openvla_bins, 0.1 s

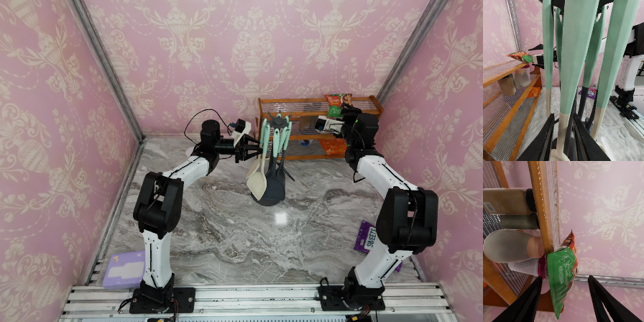R 380 -182 864, 2 -72 69, 1 -69 -72, 66. L 68 -47 799, 100 3 0, -3 75 -66, 28. Camera 857, 1 -63 -77

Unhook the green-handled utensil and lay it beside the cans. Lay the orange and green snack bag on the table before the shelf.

128 128 128 128 128 128 178 128 128 128 128 128 128 78
